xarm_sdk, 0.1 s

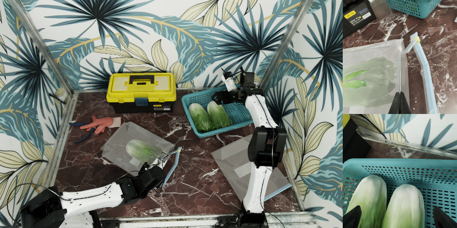R 569 -275 159, 57 42 -71, 37 -90 -23, 93. L 229 39 117, 72 -33 -61, -54 -81 -21, 1. Camera -97 2 996, 56 -2 -83, -3 -100 1
right.set_servo_cartesian([569.0, -274.8, 158.7, -162.2, -41.6, 10.6])
right.set_gripper_position(838)
left.set_servo_cartesian([228.8, 39.1, 116.5, -161.5, -49.6, -48.0])
left.set_gripper_position(11)

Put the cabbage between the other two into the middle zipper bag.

right.set_servo_cartesian([554.8, -289.3, 127.3, -160.5, -33.2, 7.9])
right.set_gripper_position(846)
left.set_servo_cartesian([228.7, 39.1, 116.4, -161.5, -49.6, -48.1])
left.set_gripper_position(0)
